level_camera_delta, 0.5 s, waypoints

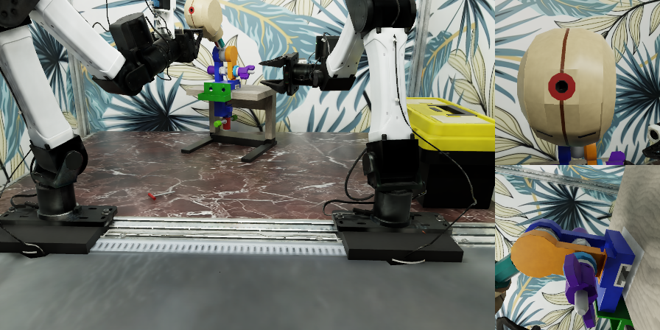R 47 114 1115, -91 0 41, 7 98 16, 48. L -138 12 1004, 42 -35 83, 89 2 -45, 54. Camera 354, 0 32 95, 100 0 0

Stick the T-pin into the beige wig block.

R500502500499500500501 L526636486444513549498
